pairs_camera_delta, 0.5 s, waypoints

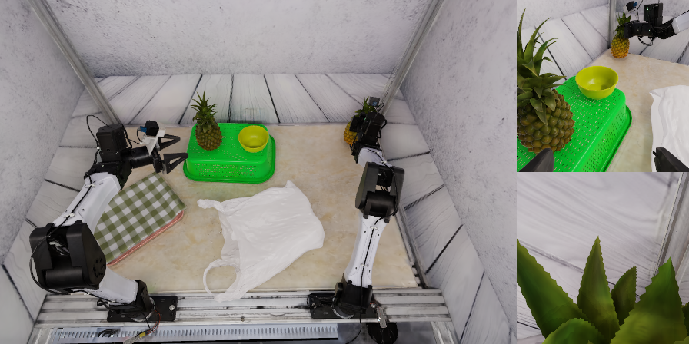R 420 -232 1072, 24 -70 67, 97 19 -14, 10. L -241 -75 832, 86 -27 43, 48 72 -50, 70. Camera 923, 0 -55 -83

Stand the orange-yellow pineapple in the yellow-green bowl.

R: position x=-33 y=-30 z=-63 rotation rx=-0.7 ry=-1.8 rz=-2.2 grip=-10 | L: grip=+1
